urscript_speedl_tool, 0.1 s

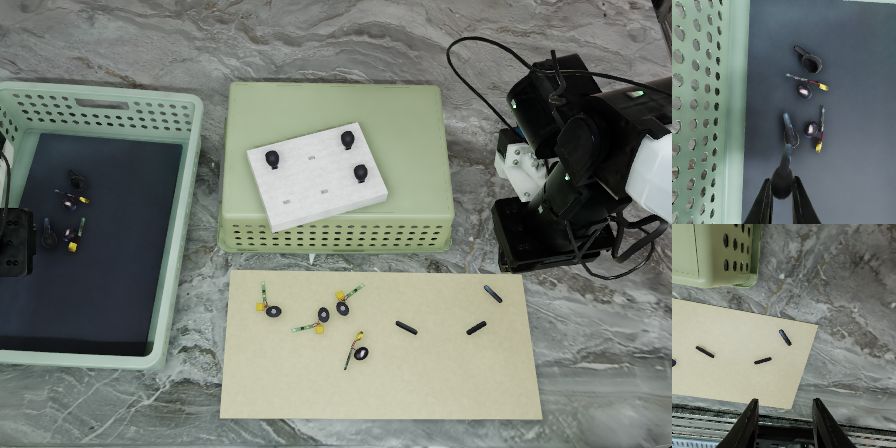R 233 594 252, 0 100 -1, 98 0 19, 39. L -314 637 280, 1 90 44, 100 -1 1, 14. Camera 712, 5 90 44, 100 -6 0

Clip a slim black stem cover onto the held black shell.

speedl(in_tool([0.000, 0.000, 0.000, 0.00, 0.00, 0.00]), a=5) # right
rq_move(147) # right
speedl(in_tool([-0.007, -0.002, 0.005, -0.02, 0.01, 0.03]), a=5) # left
rq_move(255) # left
